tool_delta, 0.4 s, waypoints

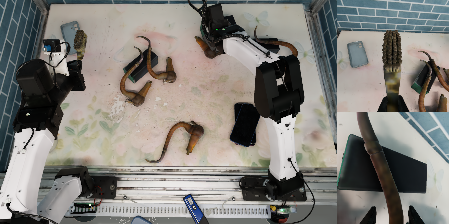R 191 786 602, 25 71 66, 77 -56 31, 39. L -280 628 375, 13 46 88, 99 -10 -9, 14. Camera 843, -1 94 34, 100 1 0

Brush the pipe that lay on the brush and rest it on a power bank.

R512465403513497475501 L500500500500500500486
